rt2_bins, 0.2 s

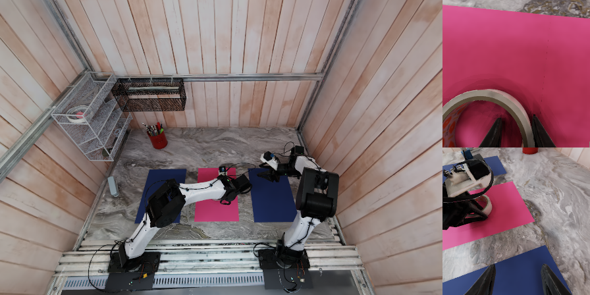R 363 -253 105, 29 81 -51, 94 -35 -1, 53. L 313 -64 15, 55 14 -82, 17 -98 -5, 33. Camera -135 -60 890, 64 0 -77, -2 -100 -1

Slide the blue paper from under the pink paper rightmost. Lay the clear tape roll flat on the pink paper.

0 128 128 128 128 128 128 109 128 128 130 128 128 127 162
